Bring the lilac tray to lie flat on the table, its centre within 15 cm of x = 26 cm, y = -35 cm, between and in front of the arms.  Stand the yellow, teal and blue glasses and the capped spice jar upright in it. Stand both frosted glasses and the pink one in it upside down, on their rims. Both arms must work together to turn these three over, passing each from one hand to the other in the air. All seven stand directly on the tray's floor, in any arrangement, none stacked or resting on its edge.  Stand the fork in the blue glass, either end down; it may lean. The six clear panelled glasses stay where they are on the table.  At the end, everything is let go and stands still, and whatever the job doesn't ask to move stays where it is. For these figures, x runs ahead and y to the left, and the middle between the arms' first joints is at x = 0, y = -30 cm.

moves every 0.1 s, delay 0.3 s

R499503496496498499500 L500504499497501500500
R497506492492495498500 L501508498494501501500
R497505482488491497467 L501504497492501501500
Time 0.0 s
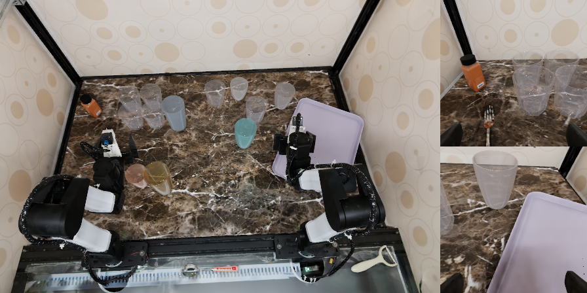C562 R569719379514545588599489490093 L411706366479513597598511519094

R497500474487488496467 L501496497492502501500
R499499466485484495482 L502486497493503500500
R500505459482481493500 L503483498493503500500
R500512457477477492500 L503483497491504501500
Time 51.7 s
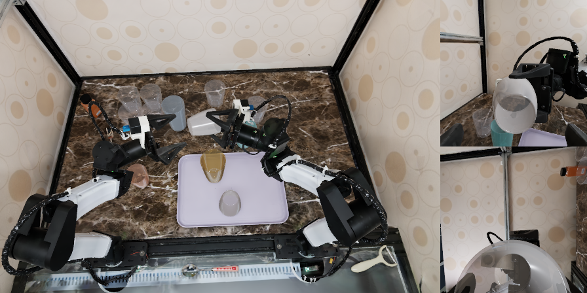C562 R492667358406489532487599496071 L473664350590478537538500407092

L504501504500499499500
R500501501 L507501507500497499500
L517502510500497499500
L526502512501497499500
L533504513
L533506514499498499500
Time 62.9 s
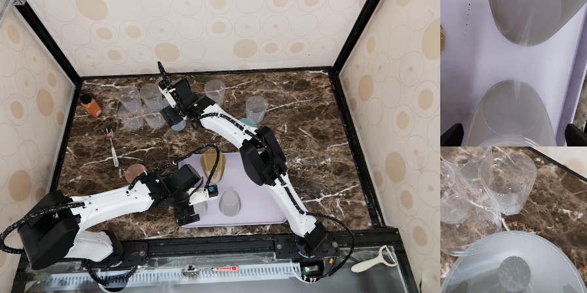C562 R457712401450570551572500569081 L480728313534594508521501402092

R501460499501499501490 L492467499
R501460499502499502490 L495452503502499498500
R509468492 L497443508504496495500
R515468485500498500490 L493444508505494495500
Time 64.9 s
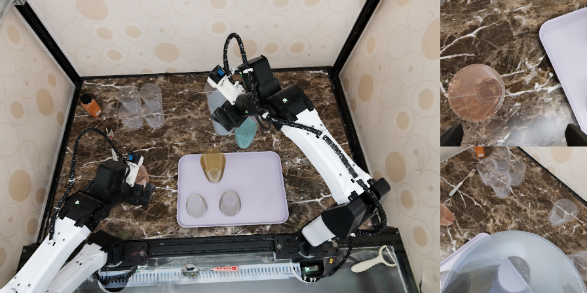C562 R505658365443569544560498580081 L435708327517580557596501471093

R515526477498495501490 L496492514507499500500
R507523485499495502490 L498489513507500500500
R500514493501496503490 L499486511508500500500
R498506496502496503490 L498486511508500500500
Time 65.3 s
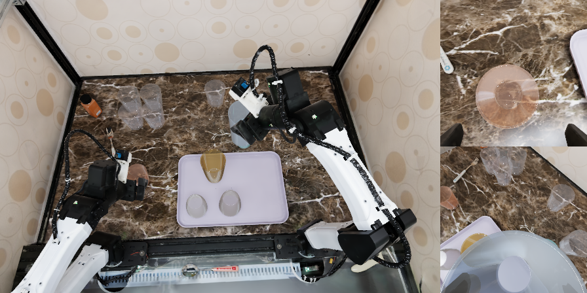C562 R518661355443571542559499581081 L429712330511579560598499483093

R497497497503497504490 L498487510507500500500
R497491497503497504490 L498487509507500500500
R497489497503497504490 L499488508506500500500
R497489497503497504490 L499490506504500500500
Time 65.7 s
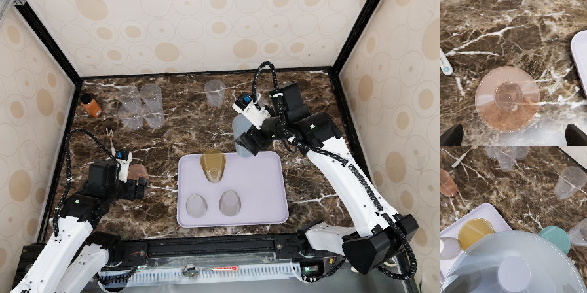C562 R520670353444573539558500582081 L429712331511579560598499483093

R498490497502498503490 L499493504
R498490496502498503490 L499494503
R498492496501498503490 L500494503
R498494497 L501494502
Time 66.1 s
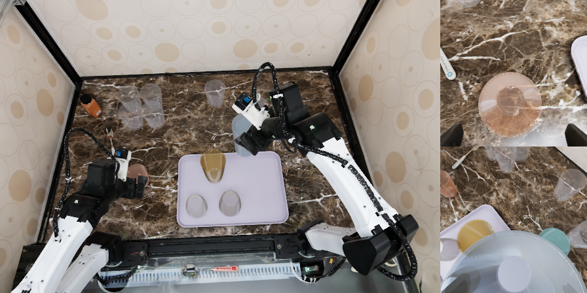C562 R519670353443572540557500582081 L428711332511577562598500483093

R499496499 L501495502
R499498500 L501497501
hold
hold
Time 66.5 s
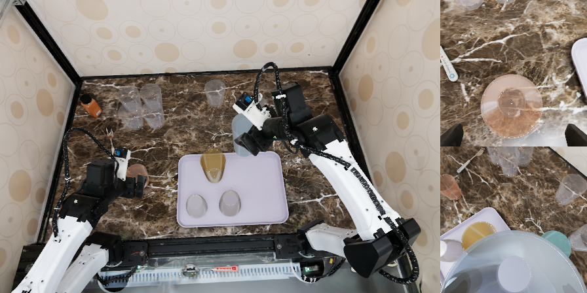C562 R519668352441570539556500583081 L428710333511577563598500483093

hold
hold
hold
hold
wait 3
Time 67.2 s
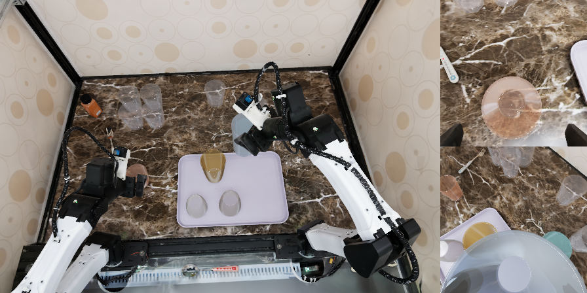C562 R519668352440570539555501583081 L428709333511576564598500483093

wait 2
R499504503501500500490 L501501505503500500500
R498507506503500501490 L502502511505500500500
R497517507504500501490 L502511514505500500500
R497528507504500501490 L502522514504500500500
R499540504 L501536510500500501500
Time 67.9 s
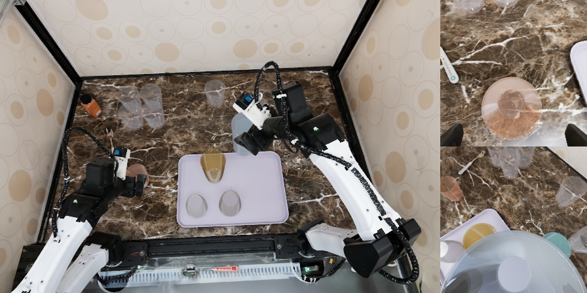C562 R519667352440569540555500583081 L428709333511575565599500483093

R499542504504500502490 L501542508
R498543505505500502490 L501535507499500501500
R498542507506500503490 L500529507500500501500
R498542507505500503490 L500521505500500501500
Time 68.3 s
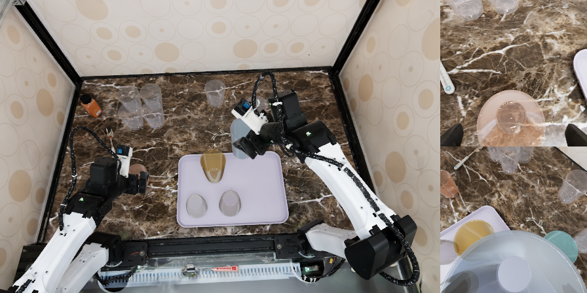C562 R518677353440570539555501583081 L429714337511574567599500483093

R498542506505500503490 L499517502
R498539505504500503490 L499514499
R498538504503500502490 L498512496
R498533503 L498510496
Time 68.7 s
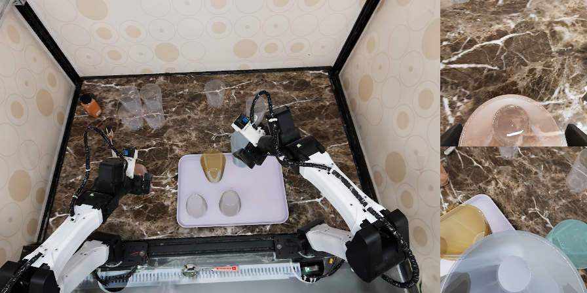C562 R519693353440570539556501583081 L430723339511576564599500483093

R499529502501500501490 L498511494
R499523501 L498511494497500502500
R500519500 L498512493497500502500
R500514498 L497510494497500502460
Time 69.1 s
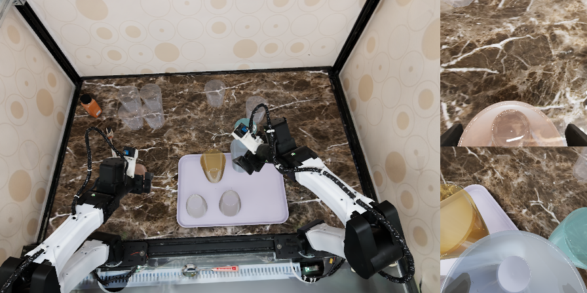C562 R519705353440569540556500583081 L430723340511574566599500483093

R500511498 L497507495498500501460
R501509498 L498503498499500501460
R501509497 L499502498499500501460
R501510496 L500502498499500501460
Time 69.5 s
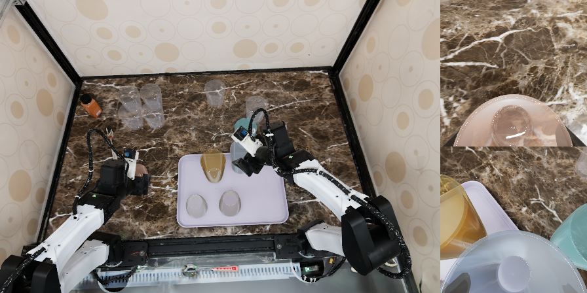C562 R518708353440569541556500583081 L430725339511576564599500483074

R501511496 L499502498499500501460
R501509496 L498505496498500501490
R501505498 L497507493496500501490
R500501499499500500514 L497502492495500502490
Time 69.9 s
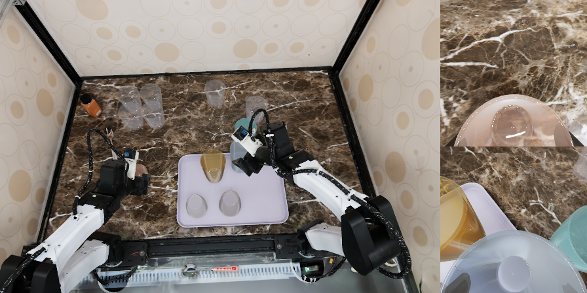C562 R518709354439568541556499583081 L430725339511576565599500483072

R500500500499500500514 L497498490494500502490
R500502498498500500513 L499485491495501501490
R502504496497499499500 L500473493496501500490
R505501492496499498500 L505463497497501496490
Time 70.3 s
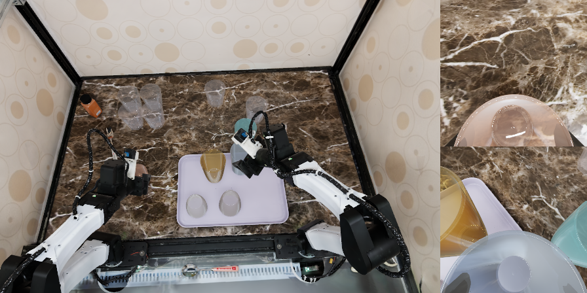C562 R519710353440569541556500583087 L429725339511576564599500483072

R507497489495499497500 L509456502498500491490
R510484487496499498500 L521449506497501483490
R511470487 L531443508496501476490
R509459488501497502500 L541439512495502468490
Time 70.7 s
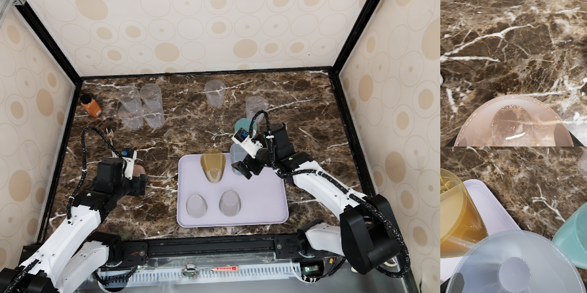C562 R519710353439568540555501583093 L429719337510579561599500483072

R507459487501496503500 L547440514494502463490
R505460486502493506500 L548447512491503459490
R502458486503492509500 L547450512491503456490
R497453489506489513500 L543451512491503454490
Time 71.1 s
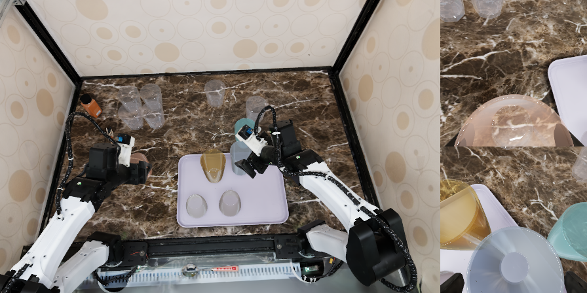C562 R521701351437567541555501584093 L436704341526576560597481482072

R492449491509487517500 L542449514493503453490
R488449494511485520500 L541446516495503453490
R485448496513484522500 L540444516496504454490
R482449499514484523500 L537447514497504457490
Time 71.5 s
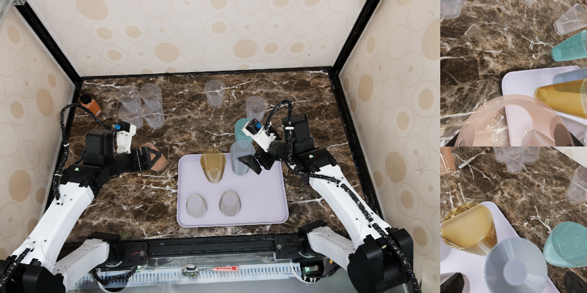C562 R522689350428557540550502586093 L447696345552567553583446488072

R479451500514485523500 L534453511497505460490
R477458501511487520500 L531459507497505464490
R476467502507489517500 L530460506497506466490
R475476503504491513500 L530458504499506468490
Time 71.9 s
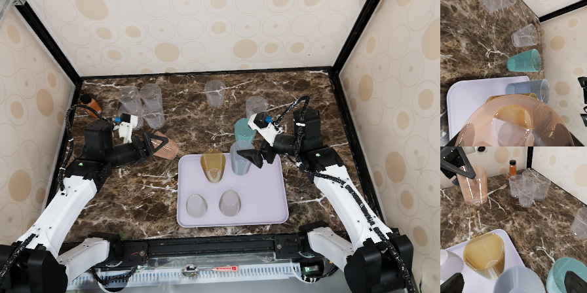C562 R519676351414535536538501592093 L456688350573545552556417494072

R473481502502492510500 L529457504500506470490
R478488501500495506500 L529457504501505472490
R483493501499497504500 L529456504501504473490
R491494501 L533457505500503474490
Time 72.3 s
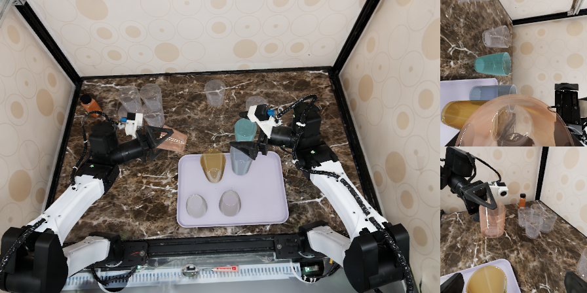C562 R512666352406517529529498596093 L464684354583526550529404501072

R495495502 L535459506500502476490
R497497502 L536461506501502479490
R497499501 L535460505502502481490
R497499501 L528460504504501485490
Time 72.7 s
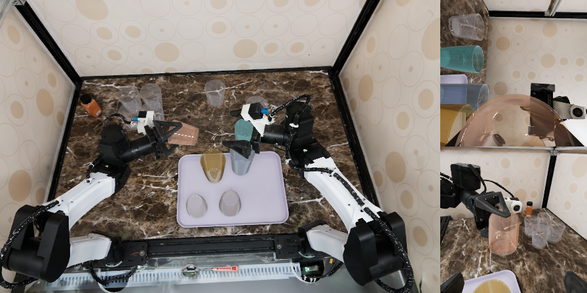C562 R507664352404513524524498597093 L474679356588509547507400505072

R498500501 L521459503506501487490
R498500502 L511463503507500490490
R499500502 L506469504507500493490
R500499502 L503473504507500494490
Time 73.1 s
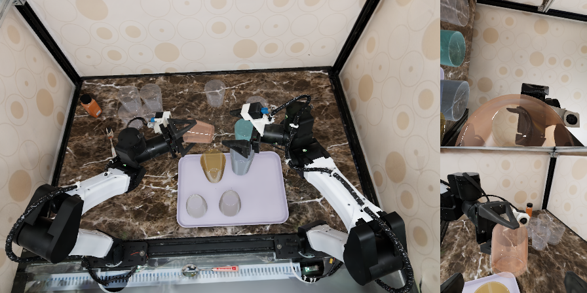C562 R507664352404512524524498597093 L485677356590500544495401511072

R501499502 L503474503507500495490
R501499501 L503475502507501495490
L503476501507501495490
L503479501506501496490
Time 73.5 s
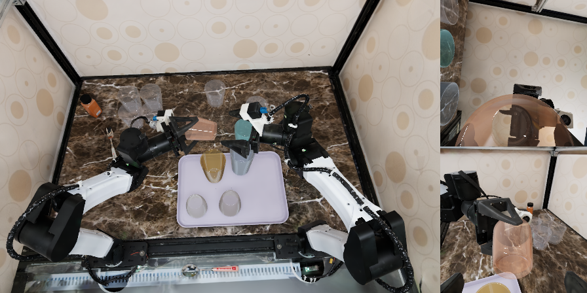C562 R506664352404512524524499597093 L486675357589497545491401510072

L502487499504501498490
L501495499
hold
hold
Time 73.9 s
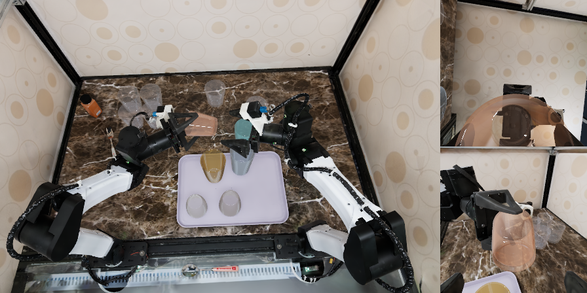C562 R506664353404513525525500597093 L487669357589492545488401505072

hold
R496497503502501501500
R491495507503501502500
R481497509503500502500
R473500512503500503500
R468503513502499503500
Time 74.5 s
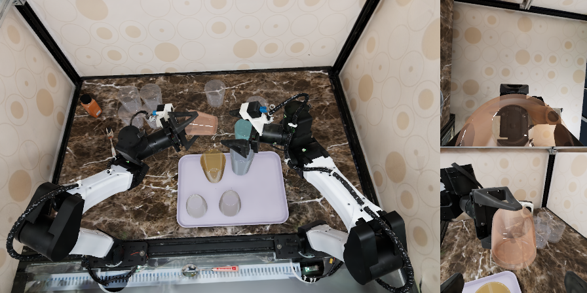C562 R506664353404513525525500597093 L487669357589491545488401504072

R468504513502499503500
R473501513503499503500
R477498511503500504500
R483496508503500504500
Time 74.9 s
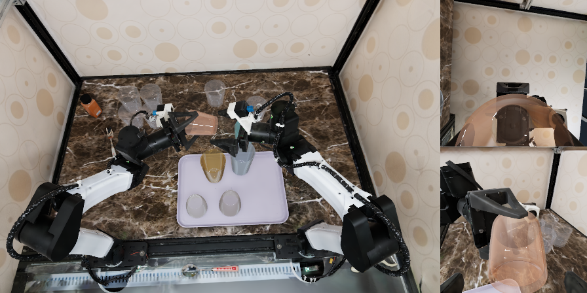C562 R497667354403513522523502597093 L487669357589491545488401504072

R487496506503500503500
R493495505503500502500
R496495504503501502500
R498496503503501502460
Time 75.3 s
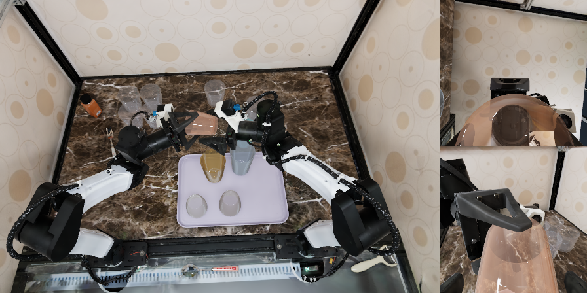C562 R490669356403512521521503598093 L487669357589491545488401505072

R498498502503500502460
R498498502502500501460
R498498501502500501460
R498498501502500501460
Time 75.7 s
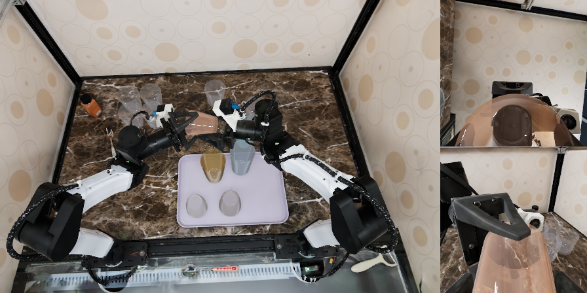C562 R489668357403511521522502598070 L487669357589492545488401505072

R498498501502500501460
R498499501
R499498500
hold
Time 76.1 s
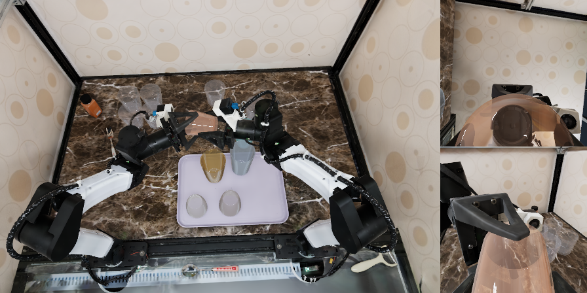C562 R489668357403511521522502598065 L487669358589492545488401505072

hold
L501500499499501499522
L502500499499501499522
L502500499499501499519
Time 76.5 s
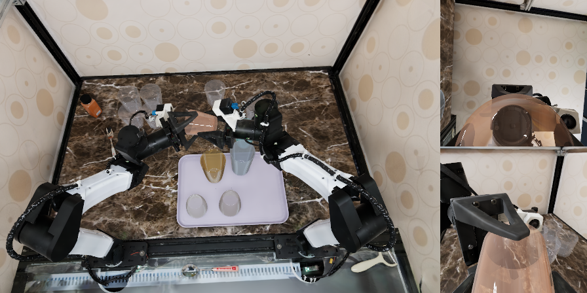C562 R489668357403510521521501598065 L486669358589491545488401504072

R502502500
R502503501 L499500502
R502503500 L498501503
R501504499498499499490 L499501501
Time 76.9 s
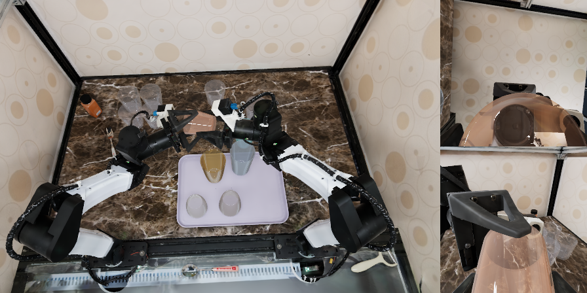C562 R488667357403509522522499598065 L487669357589491544488401505093

R501504497498498499490 L500501500500501500500
R508505495498498499490 L493504499
R515505493498498499490 L486506499499501501500
R521508491496498497490 L479511499498501503500
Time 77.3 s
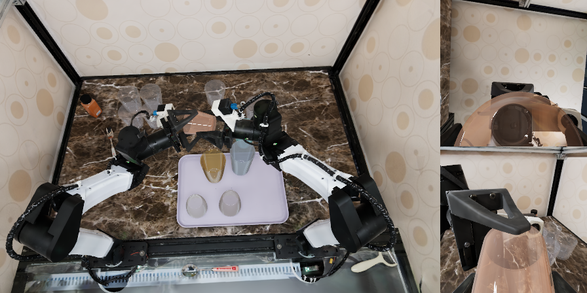C562 R488667357403509522522499598065 L487668357589490544487401504093

R524509487496498496490 L473516498496500505500
R526508482495498493490 L466522498494499508500
R528512479494498491490 L462527500493498511500
R531515476492499488490 L454532508491496514500
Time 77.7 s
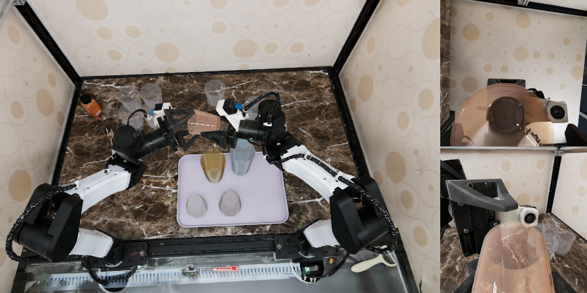C562 R492668358403510522522501597065 L484667357590490542487401503093

R532519473491499486490 L449537514490494516500
R531522471489500484490 L451538516488493518500
R529522471489500482490 L457533516489493518500
R526520471488500480490 L464527514490494518483
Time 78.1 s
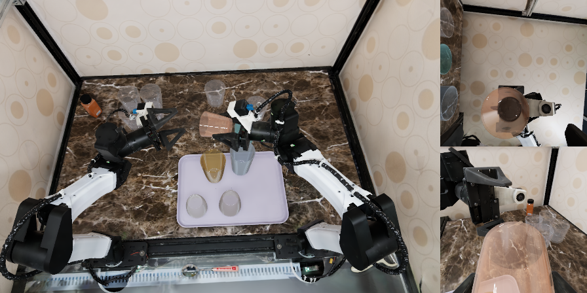C562 R501668355405517524525502597065 L470669359588497547494400505093

R526517473489502479490 L466526512490493519483
R528518473488503476490 L465530511488492520491
R530521472486505474490 L464532512487490522500
R532523470484506471490 L460534515486487525500
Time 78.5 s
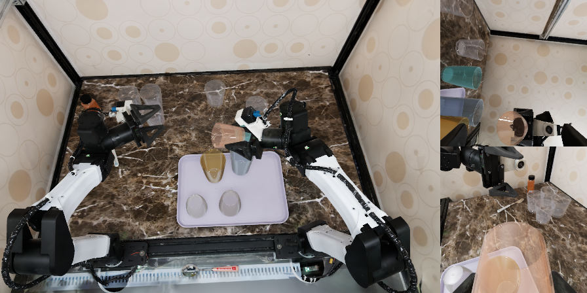C562 R509672349409534524527505596065 L456674365582514556508401512081

R533524468483506468490 L457537517484485528500
R534523464481506465490 L453540518482483530500
R534523462480506464490 L451542518480482532500
R535526461479507462490 L449541517480481534500
